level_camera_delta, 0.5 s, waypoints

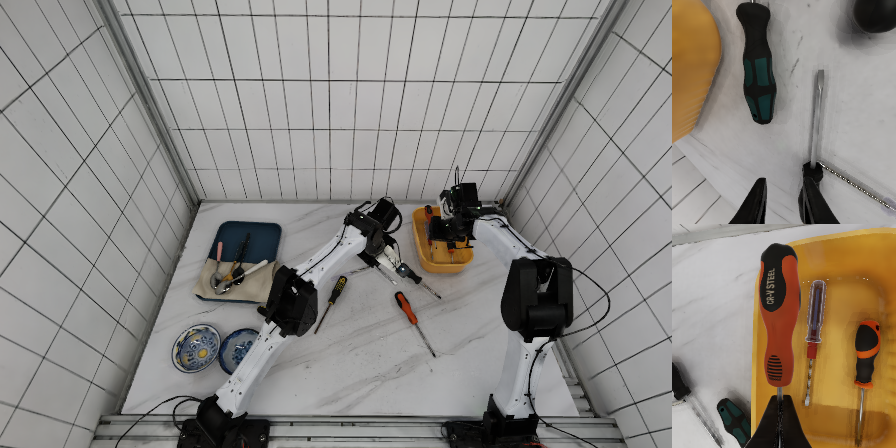R 301 781 631, -20 84 50, 98 22 3, 2. L 139 821 572, 31 91 27, -67 41 -61, 27. Camera 891, 0 76 65, 100 0 0

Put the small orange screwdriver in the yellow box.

R500501499499500500498 L500505499499500501499
